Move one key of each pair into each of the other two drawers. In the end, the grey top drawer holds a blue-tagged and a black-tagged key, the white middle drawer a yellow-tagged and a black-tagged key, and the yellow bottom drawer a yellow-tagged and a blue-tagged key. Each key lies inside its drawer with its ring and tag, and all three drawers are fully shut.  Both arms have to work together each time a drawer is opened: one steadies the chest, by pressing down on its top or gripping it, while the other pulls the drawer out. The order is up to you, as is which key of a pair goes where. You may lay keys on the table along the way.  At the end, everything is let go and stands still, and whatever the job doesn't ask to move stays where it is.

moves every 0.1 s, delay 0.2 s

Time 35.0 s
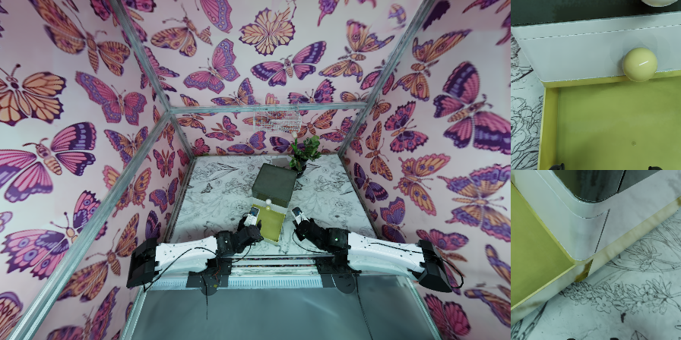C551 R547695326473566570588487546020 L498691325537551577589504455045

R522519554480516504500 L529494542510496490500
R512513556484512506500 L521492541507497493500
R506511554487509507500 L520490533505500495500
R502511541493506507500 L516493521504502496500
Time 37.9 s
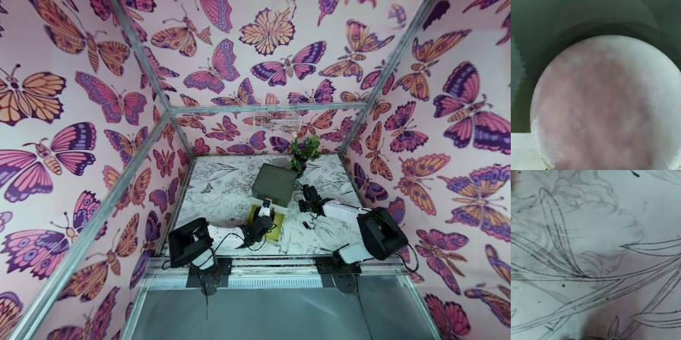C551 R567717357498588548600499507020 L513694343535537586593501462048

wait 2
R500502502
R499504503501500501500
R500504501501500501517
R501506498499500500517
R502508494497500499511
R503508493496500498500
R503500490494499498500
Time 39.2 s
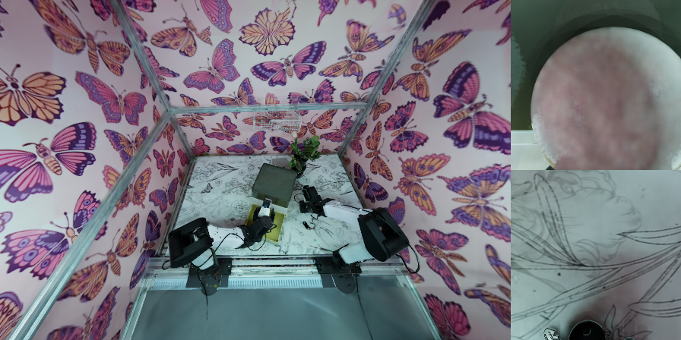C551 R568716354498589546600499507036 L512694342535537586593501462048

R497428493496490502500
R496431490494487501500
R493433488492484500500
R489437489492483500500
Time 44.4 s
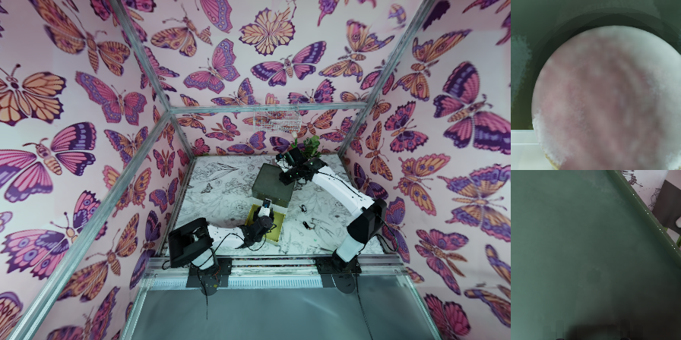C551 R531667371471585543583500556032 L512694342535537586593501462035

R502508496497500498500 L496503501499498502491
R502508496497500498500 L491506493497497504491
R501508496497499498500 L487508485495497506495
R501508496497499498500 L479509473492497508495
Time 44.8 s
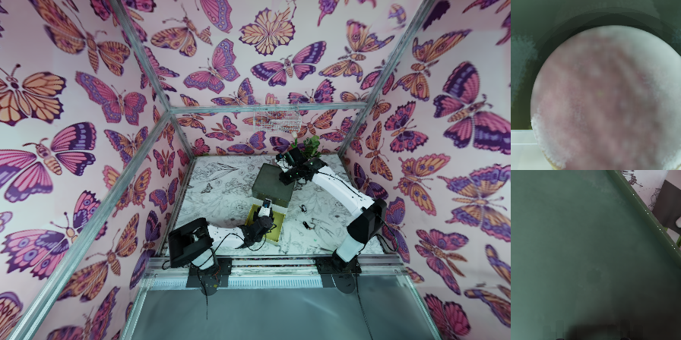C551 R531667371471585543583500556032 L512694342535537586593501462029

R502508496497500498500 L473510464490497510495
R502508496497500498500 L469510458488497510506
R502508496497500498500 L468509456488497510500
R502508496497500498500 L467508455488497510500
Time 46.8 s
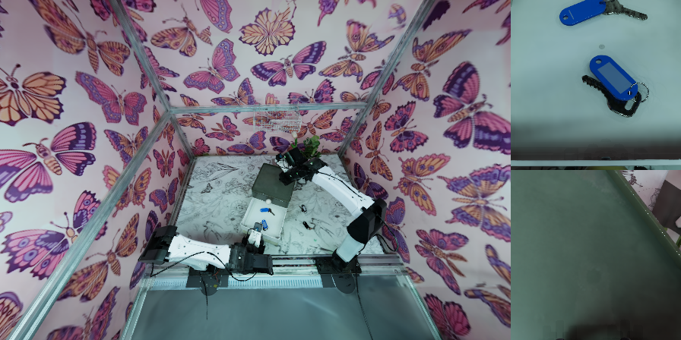C551 R531667371471585544583499556032 L498694306529564572593501462029

R502508497497500498500 L499498501
R502508497497500498500 L500498502
R502508497496500498500 L500498502
R502508497497500498500 L501498501
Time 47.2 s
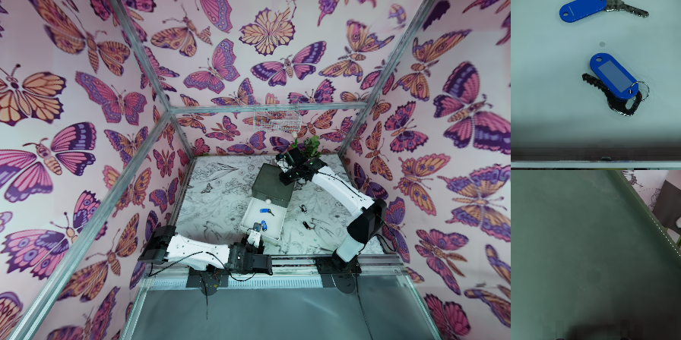C551 R531667371471585544583499556032 L498694305528565570593500462029

R502508497497500498500 L501498501
R503508497497500498500 L501498501
R503508497497500498500 L500498502
R503508497497500498500 L500498502
R503508497497500498500 L501498501
R503502497495500497500 L501498501
R503496497494500496500 L501498501
R501487499494500496500 L500498501
R499478502496500498500 L501498501
R496470507500500501500 L500498501
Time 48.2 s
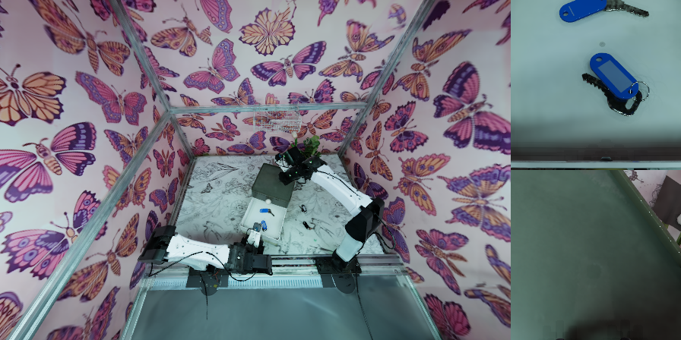C551 R531667370473587540583499556032 L498694305528565570593500462029

R491461514506500504500 L501498501
R491462516509500507500 L500498501
R490463517512501509500 L500498501
R491466516512501509500 L500498501
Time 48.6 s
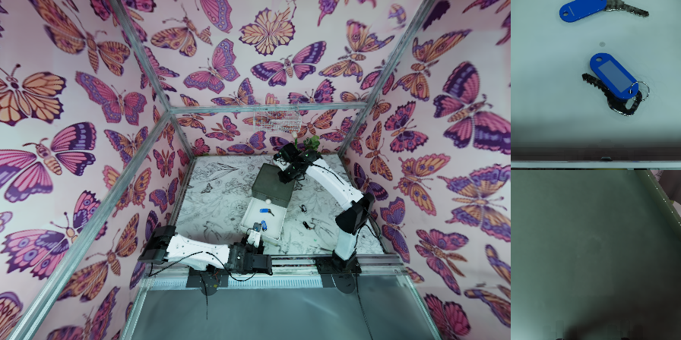C551 R531666369480593530582499557032 L498694305528565570593500462029

R490466518513501510500 L500498501
R489465519514501510500 L500499501
R488464520515501511500 L500499501
R489467520514501510500 L500499501
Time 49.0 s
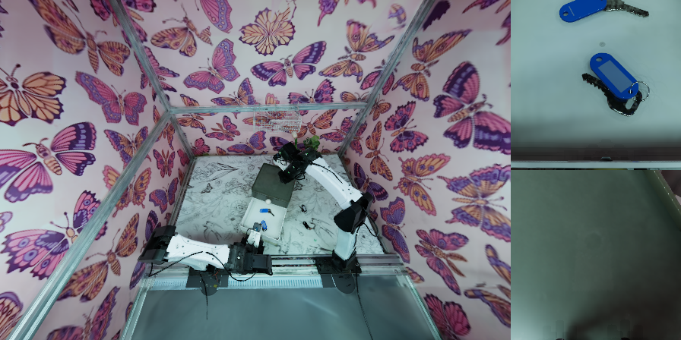C551 R532666368481594529582499557032 L498694305528565570593500462029

R490473516512501508500 L500499501
R493478512509500507500
R496484508507500505500
R498489505504500503500
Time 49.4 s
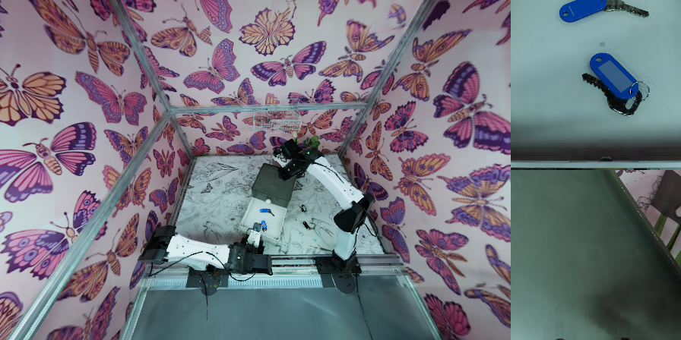C551 R530661371476590535582499557032 L498694305528565570593500462029

R500493502503500502500
R500498501
hold
R501504499
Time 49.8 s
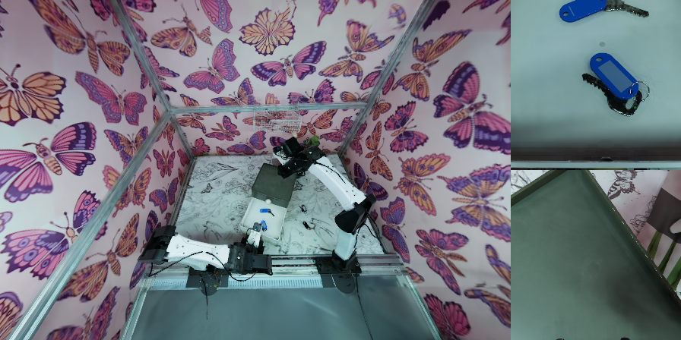C551 R528657373473587540582499557032 L498694305528565570593500462029

R502506499
R501506499
R501506498
R500504498
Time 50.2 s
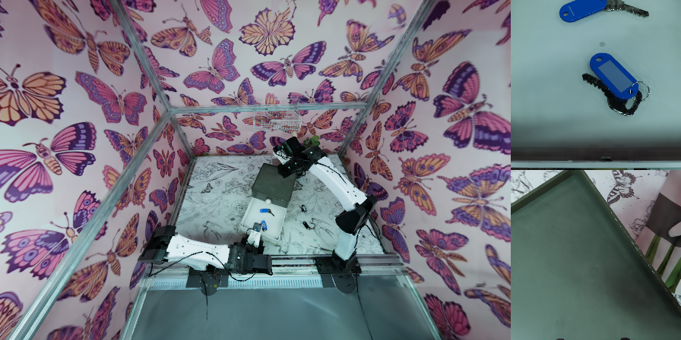C551 R528656373472587541582499557032 L498694305528565570593500462029

R501503499
hold
hold
L500500500500500500518
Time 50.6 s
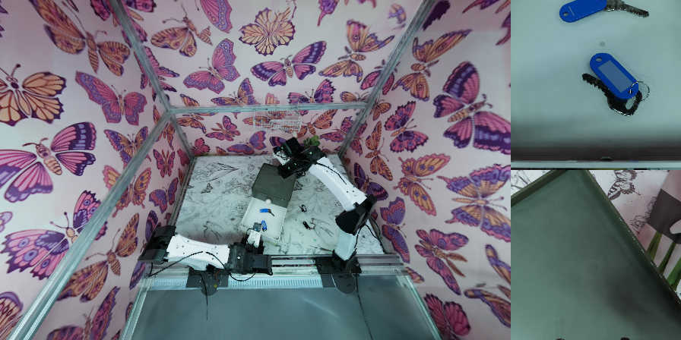C551 R529657373473587540582499557032 L498694305528565570593500462029

L501500500500500500518
L499503498498500501511
L497507496496500503500
L494507488494501504500
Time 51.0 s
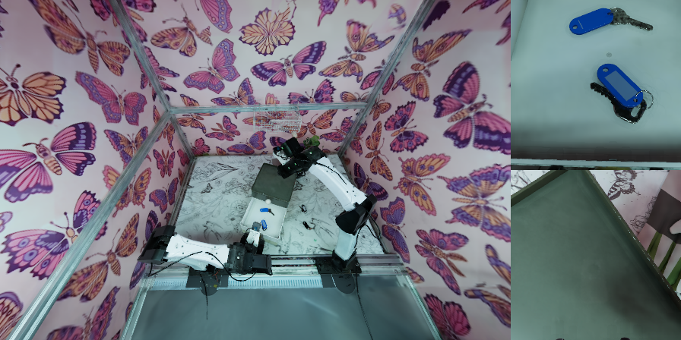C551 R529657373473587540582499557032 L497692307527561574593502464046

L491504481492502505500
R502501499499501499500 L489496475489503505500
R504502498498502498500 L485489473486504506500
R501501487497503497500 L479483482483503507500
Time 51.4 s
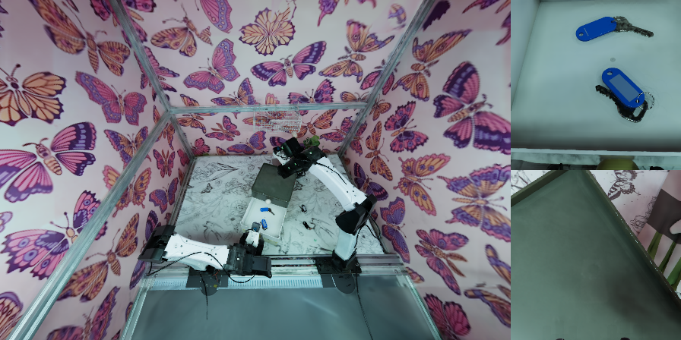C551 R529658373473587540582499557032 L496689306527559576593504464046

R498498477497504496500 L473482489479503508500
R490493457497505494500 L467487506477501509495
R483488440497505493500 L465492520476501511495
R479488428497505493500 L465501526478503511493
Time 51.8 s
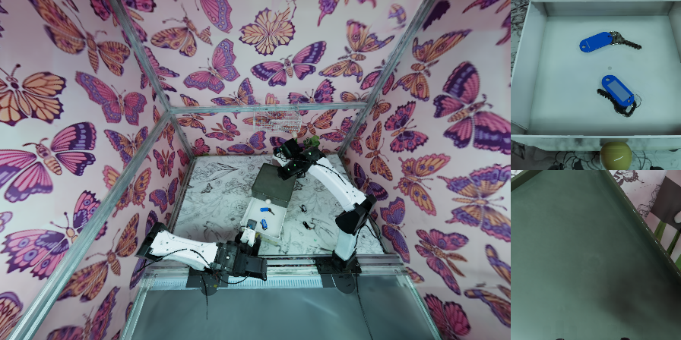C551 R528659369476590537583500556032 L492676305530563572593498463045

R480491426498507493500 L472507523480509510495
R479501434498509495505 L479514520484514506500
R477510442498510497505 L486515521488517501500
R479533450494510496506 L495525521493519497500
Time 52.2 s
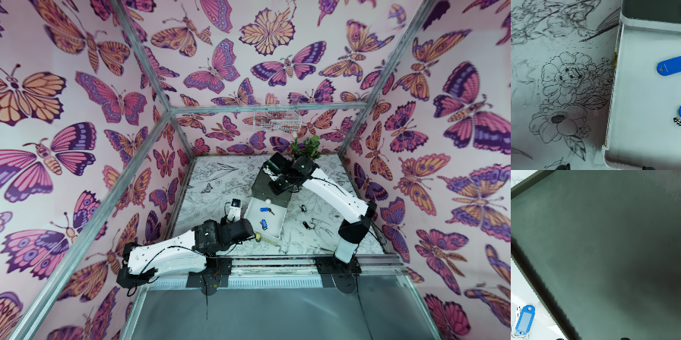C551 R517656345479592533581497559032 L474670320514572568598502478038

R481551455490510495500 L501537522495521495500
R485562464489510495500 L511548519496523495500
R485564471489510496500 L517550519497523493500
R486556480489510498500 L524540513498522491500
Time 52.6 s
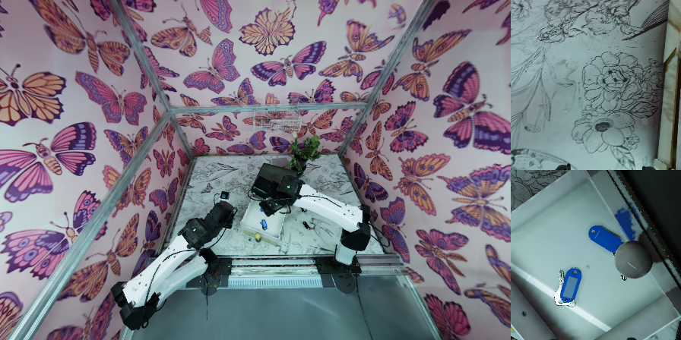C551 R510667326487596525583497556038 L460677329508575566598507481038

R488547487490509499500 L526528510499519489500
R492537494492507498500 L527514506499516489500
R498530497494505496500 L525509502498512490500
R500521499497504496500 L523507499497511490500
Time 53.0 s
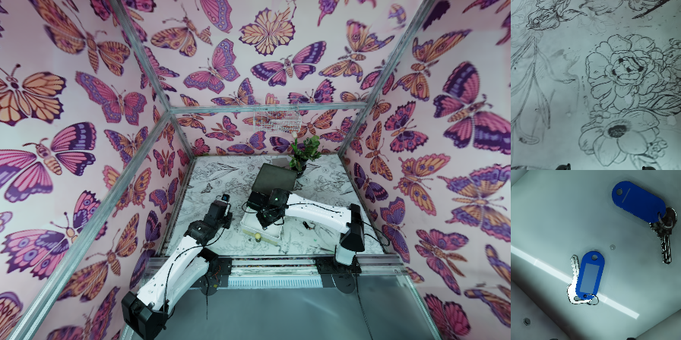C551 R508682319491598515587500550038 L458690333511577563596509473038

R501515500498503496500 L522508498496510490500
R501512500499502496500 L522508497496509490500
R501512501499502496500 L522508497496509490500
R501512501499502496500 L522508497496509490500
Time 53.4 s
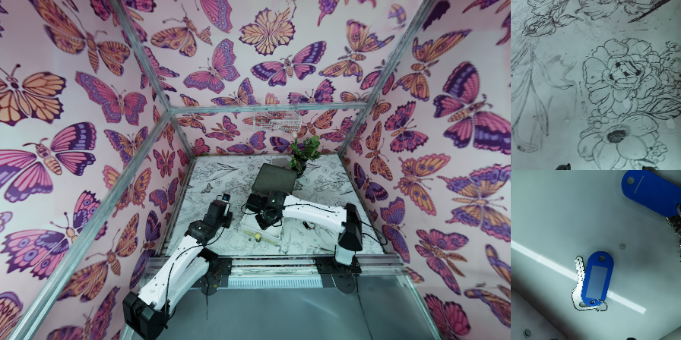C551 R507686318492599512588501548038 L458690334512577563595509471038

R502512501499502496500 L522508497496509490500
R502509501499501497500 L521507497496508491500
R502505501 L518504497497507492500
R502502500 L515501497498506493500
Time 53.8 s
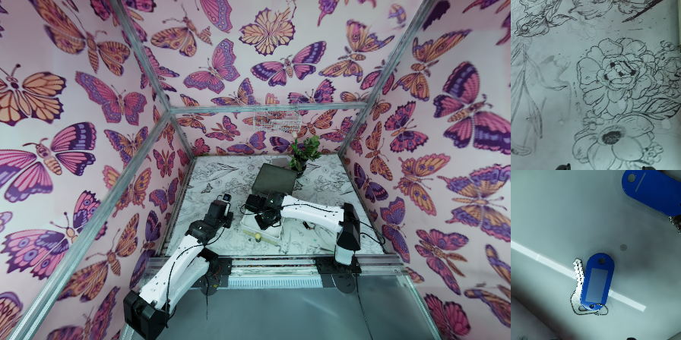C551 R507688318494599511588500547038 L459691334515577562595507469038

L512500496498505494500
L509500496498504495500
L505501497499502497500
L502501498
